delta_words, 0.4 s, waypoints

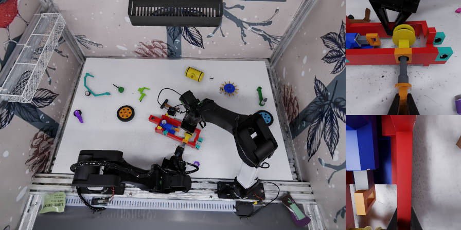R 54 875 384, -24 96 11, 41 0 91, 12. L 20 875 239, 33 50 80, 91 5 -41, 10. Camera 908, -1 89 45, 100 1 0

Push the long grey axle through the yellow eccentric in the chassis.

R right 4 down 13 near 5 tipnear 2 tipright 1 close 12 L right 9 up 7 away 24 tipaway 1 ccw 1 tipright 1 close 10
